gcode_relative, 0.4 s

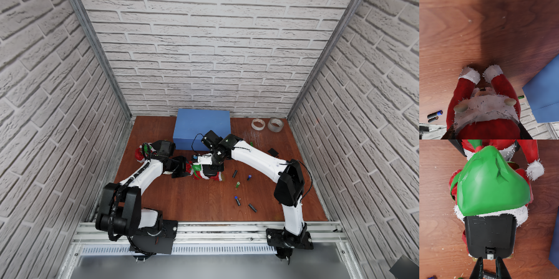R 274 69 133, 11 23 -97, 99 8 14, 14. L 269 189 92, 30 -54 -79, 95 15 26, 48. Camera -135 83 886, 61 1 -79, 7 -100 4

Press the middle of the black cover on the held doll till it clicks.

T1 G91 G1 X4.0 Y9.2 Z-9.1 A1.9 B-0.2 C0.2 S14.1
T2 G91 G1 X0.0 Y0.0 Z0.0 A0.0 B0.0 C0.0 S36.5
